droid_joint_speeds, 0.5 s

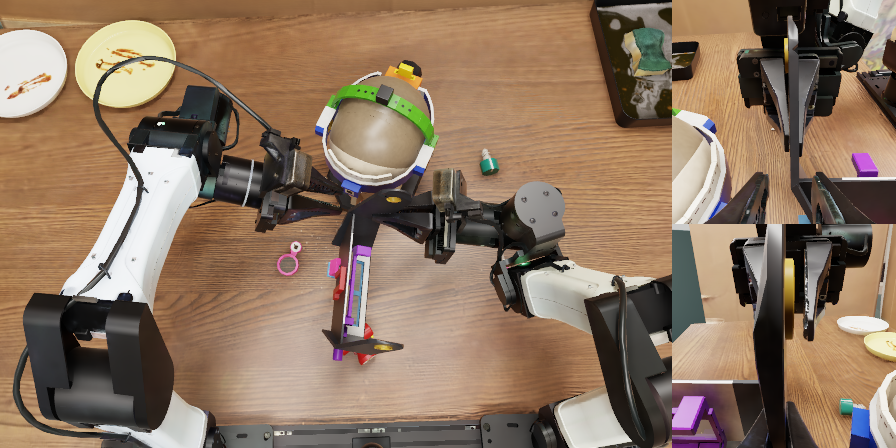R joints 14 96 28 71 -68 5, 284 -15 203, 13 99 4, 99 -13 -2, 5. L joints -7 101 78 -67 73 89, 297 48 231, -13 -95 -28, -99 13 0, 23. Camera 36 34 888, 33 1 -94, -3 -100 -3

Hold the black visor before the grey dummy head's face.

[0.00, 0.01, 0.00, -0.01, 0.01, 0.00, 1.00, 0.00, 0.00, 0.00, 0.00, 0.00, 0.00, 0.76]
